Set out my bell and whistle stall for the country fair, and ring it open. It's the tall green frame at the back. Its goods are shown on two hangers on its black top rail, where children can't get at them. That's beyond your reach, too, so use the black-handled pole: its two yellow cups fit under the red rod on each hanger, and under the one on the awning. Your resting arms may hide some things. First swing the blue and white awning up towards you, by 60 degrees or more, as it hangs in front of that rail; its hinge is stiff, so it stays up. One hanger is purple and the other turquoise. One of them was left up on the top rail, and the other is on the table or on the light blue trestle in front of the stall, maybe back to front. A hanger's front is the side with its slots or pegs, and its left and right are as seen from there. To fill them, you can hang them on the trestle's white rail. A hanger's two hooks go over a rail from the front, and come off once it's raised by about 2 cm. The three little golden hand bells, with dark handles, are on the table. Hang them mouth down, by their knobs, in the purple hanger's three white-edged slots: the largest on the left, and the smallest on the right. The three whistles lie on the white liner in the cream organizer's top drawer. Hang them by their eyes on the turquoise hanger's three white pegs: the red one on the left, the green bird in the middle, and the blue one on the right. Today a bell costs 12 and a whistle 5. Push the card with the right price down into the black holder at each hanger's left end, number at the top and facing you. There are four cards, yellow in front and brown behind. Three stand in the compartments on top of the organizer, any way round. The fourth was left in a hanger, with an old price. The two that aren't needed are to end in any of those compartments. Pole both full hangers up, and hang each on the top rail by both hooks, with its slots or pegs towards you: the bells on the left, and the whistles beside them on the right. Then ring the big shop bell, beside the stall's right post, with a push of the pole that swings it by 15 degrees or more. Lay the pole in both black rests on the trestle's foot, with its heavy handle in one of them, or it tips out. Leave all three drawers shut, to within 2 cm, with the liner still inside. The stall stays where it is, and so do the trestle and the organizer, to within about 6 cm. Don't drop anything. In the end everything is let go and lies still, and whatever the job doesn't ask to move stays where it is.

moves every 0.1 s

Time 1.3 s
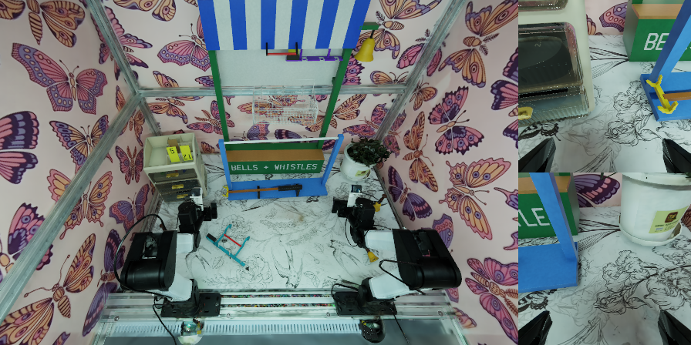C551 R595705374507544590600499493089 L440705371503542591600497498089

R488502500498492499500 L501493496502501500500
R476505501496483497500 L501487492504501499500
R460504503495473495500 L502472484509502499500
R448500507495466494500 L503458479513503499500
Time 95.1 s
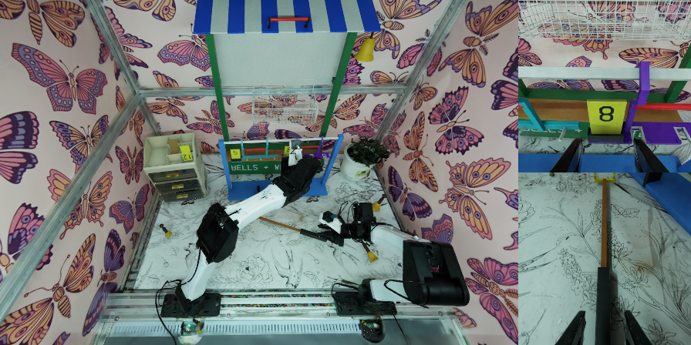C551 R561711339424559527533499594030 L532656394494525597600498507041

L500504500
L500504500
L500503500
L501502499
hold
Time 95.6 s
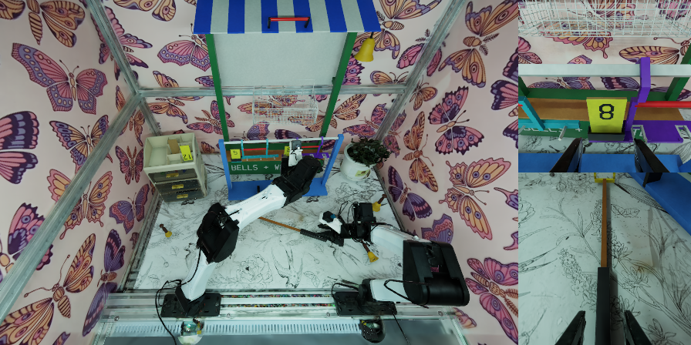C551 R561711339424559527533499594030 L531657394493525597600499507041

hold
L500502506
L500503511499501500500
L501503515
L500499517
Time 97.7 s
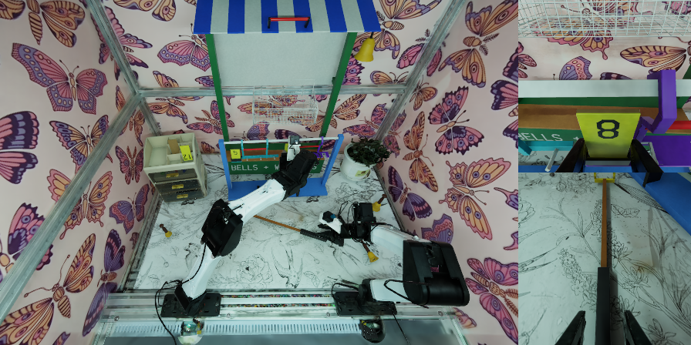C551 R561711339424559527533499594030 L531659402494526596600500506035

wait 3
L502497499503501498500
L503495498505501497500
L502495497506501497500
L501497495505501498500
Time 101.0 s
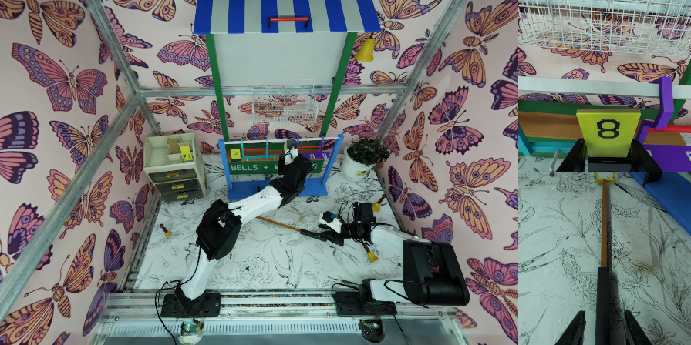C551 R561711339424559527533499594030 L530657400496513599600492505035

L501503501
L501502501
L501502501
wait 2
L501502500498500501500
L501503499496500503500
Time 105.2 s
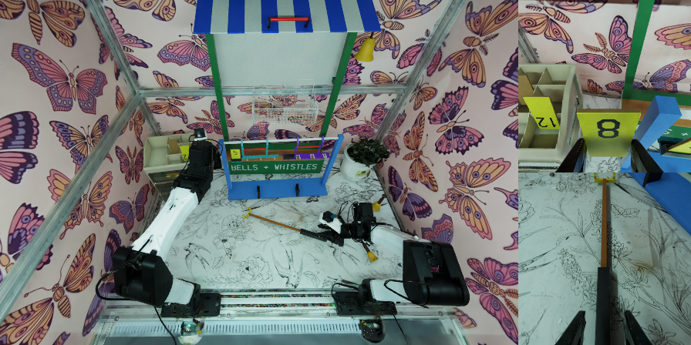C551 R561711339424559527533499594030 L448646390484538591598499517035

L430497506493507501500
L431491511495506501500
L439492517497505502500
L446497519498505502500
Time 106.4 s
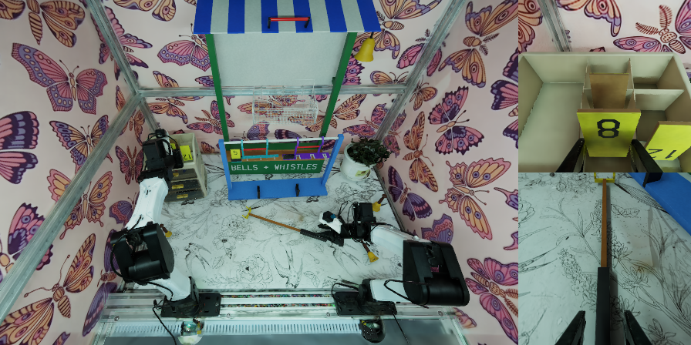C551 R561711339424559527533499594030 L412658398483548586598501519035

L499499502503503501500
L500499501503503501500
L500500500502502501500
L500501500502502501500
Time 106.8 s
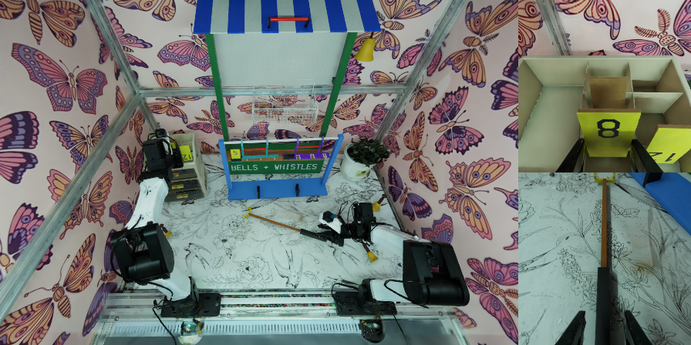C551 R561711339424559527533499594030 L412657399483546587598501519035

L500501500
hold
L500498500
L500498499
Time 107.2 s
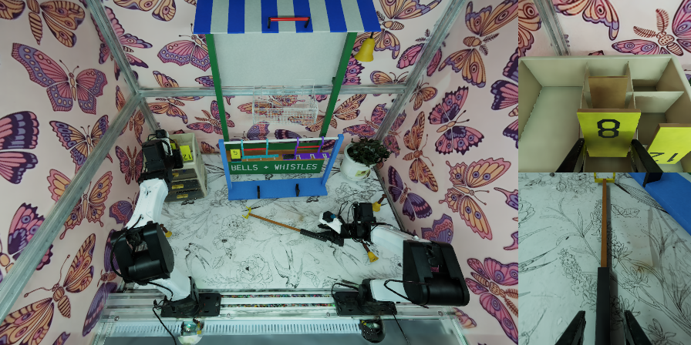C551 R561711339424559527533499594030 L412658399484545588598502517035

hold
hold
L500498499
L500498499
L500498499
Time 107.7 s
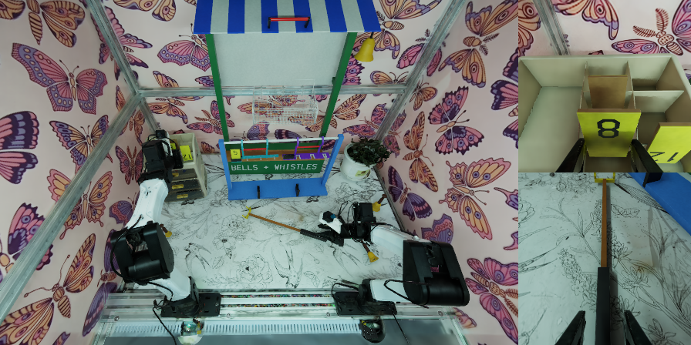C551 R561711339424559527533499594030 L412658399484545588599502517035

L500498499500500500510
L500498499500500500510
L500498499500500500507
L500498499
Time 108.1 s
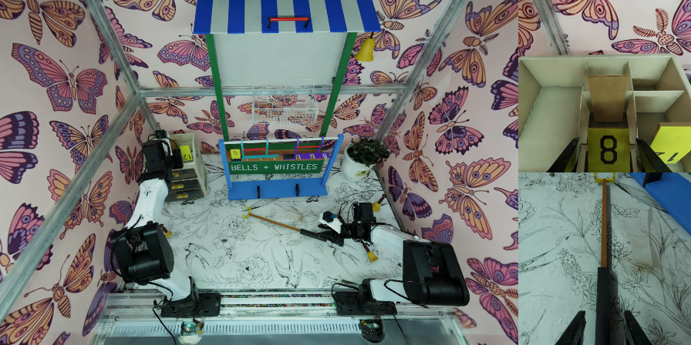C551 R561711339424559527533499594030 L412658399484545588599502517044

L500498499
L500498499
L501497493
L503496487499500499500
L503494479498499499500
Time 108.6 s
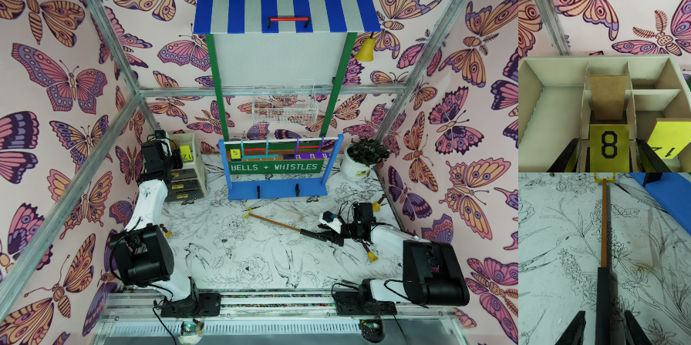C551 R561711339424559527533499594030 L412656397484545588599502517044

L504494475497499499500
L509497478495499498500
L514500483493498497500
L525499497492500497500
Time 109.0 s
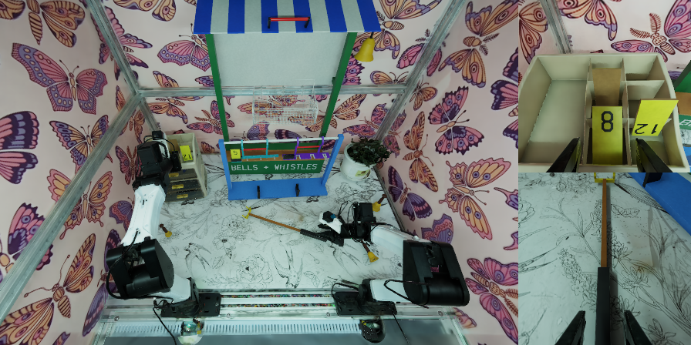C551 R561711339424559527533499594030 L415653390484547587599501517044

L534493509493501497500
L533486515496501498500
L524491516496500498500
L510506509494498498500
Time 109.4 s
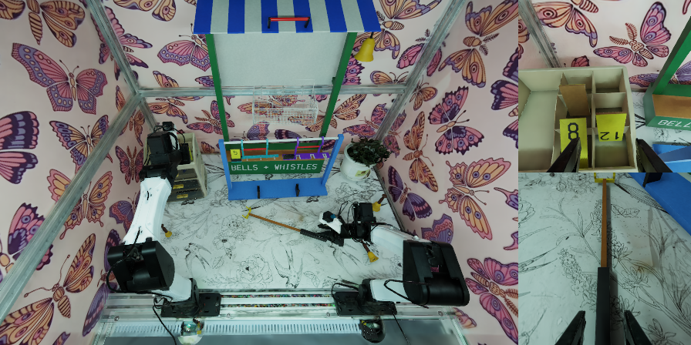C551 R561711339424559527533499594030 L425646394489547587599501513044

L503512506494497498500
L501513503495497499500
L501509504497497499500
L501508505498498499500
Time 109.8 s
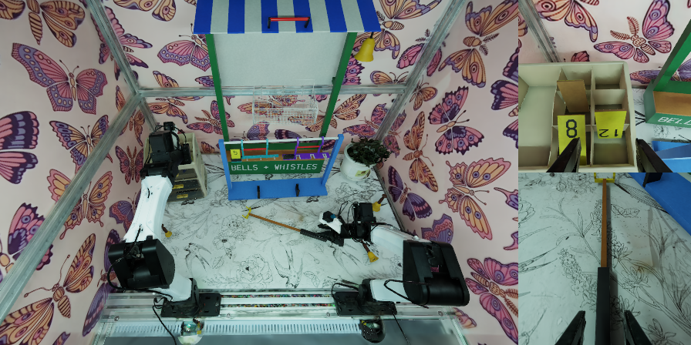C551 R561711339424559527533499594030 L425647394488550586599500514044

L501507505
L501506505
L501503503
hold
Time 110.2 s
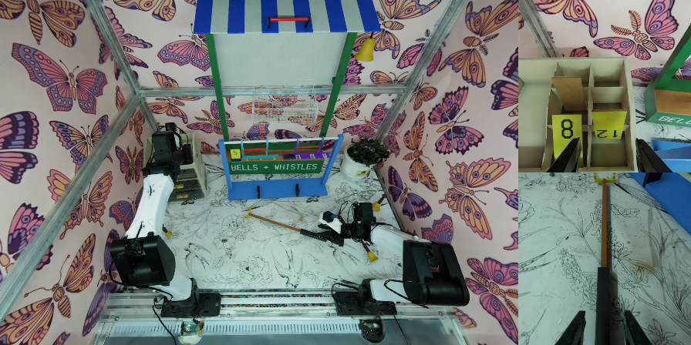C551 R561711339424559527533499594030 L426649395487552584599500515044

L500497501
L499497500
hold
hold
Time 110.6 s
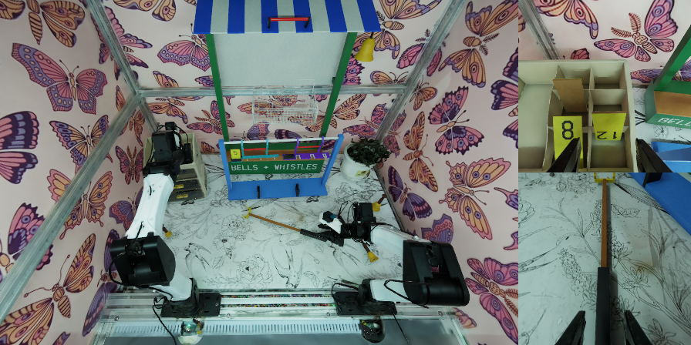C551 R561711339424559527533499594030 L426649395487551585599500515044

hold
L499503506
L499505512
L499505512
L498506513
L499503512
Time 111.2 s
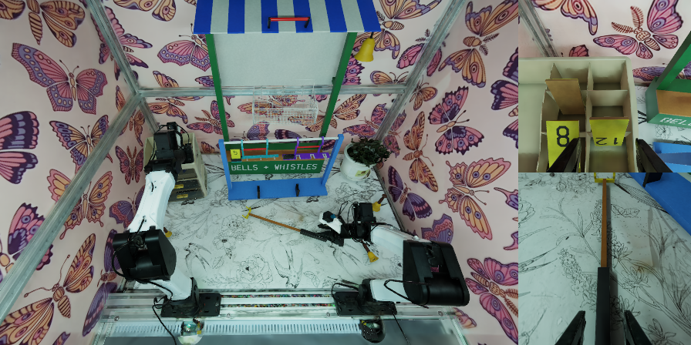C551 R561711339424559527533499594030 L425652398487554583599500515044

L498501513503500500500
L499499512503500500500
L499500511
L499499511
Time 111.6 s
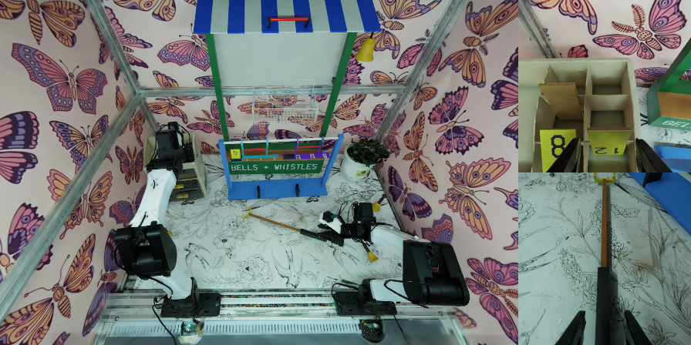C551 R561711339424559527533499594030 L425654400487554583599500515044

L499500511
L499500511
L499499509
L499497507
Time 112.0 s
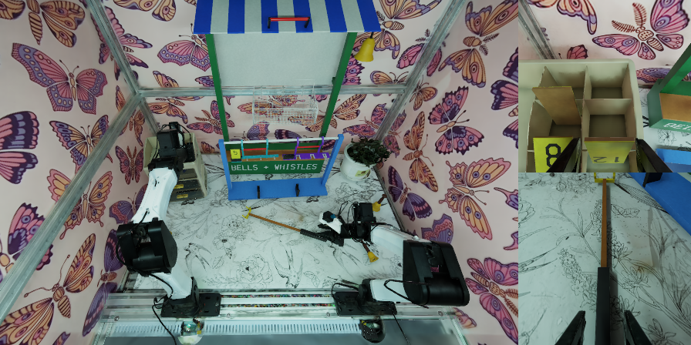C551 R561711339424559527533499594030 L425655402487554583599500515044

L500495505502500500495
L500495504502500500495
L500496504502500500492
L500499503501500500492
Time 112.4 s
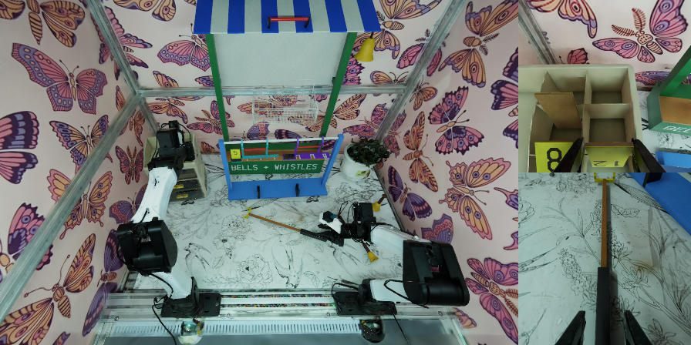C551 R561711339424559527533499594030 L425654403487552584599500516036

L500500502501500500495
hold
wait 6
R495491505497506505500 L500496500499500500500
R489482510494512510500 L500491499497500500500
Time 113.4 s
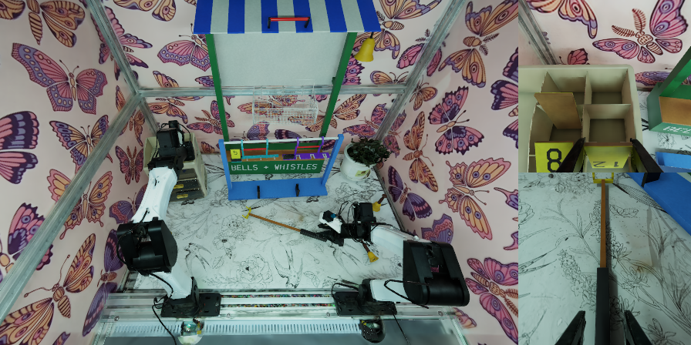C551 R561711339424559528534500594030 L425654403487552584599500516035

R481468513492517516500 L500481498497500500500
R474458512491519519500 L501472496
R471453513490521522500 L501460492501500500500
R472451515490523524500 L502457487501500500500
